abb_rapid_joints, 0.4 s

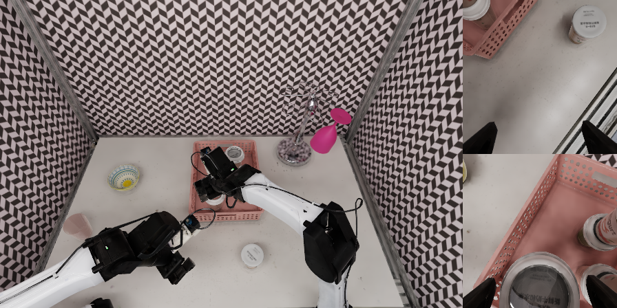R joints 43 109 92 -35 8 9, 388 23 153, 53 31 -79, 51 -86 0, 93. L joints -54 60 53 -53 -2 -2, 158 100 159, 31 -38 -87, -77 -64 0, 85. Camera -104 -26 884, 64 -1 -76, -1 -100 1
T_ROB_R: MoveAbsJ [42.7,109.2,91.8,-34.8,7.6,9.5], vmax, fine, tool0;
T_ROB_R: g_MoveTo 93.3;
T_ROB_L: MoveAbsJ [-53.8,60.0,52.6,-53.3,-1.9,-2.2], vmax, fine, tool0;
T_ROB_L: g_MoveTo 84.8;

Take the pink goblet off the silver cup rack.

T_ROB_R: MoveAbsJ [41.0,102.2,94.1,-39.7,8.1,8.4], vmax, fine, tool0;
T_ROB_R: g_MoveTo 93.4;
T_ROB_L: MoveAbsJ [-56.8,64.0,54.3,-50.8,-3.4,-4.7], vmax, fine, tool0;
T_ROB_L: g_MoveTo 85.8;
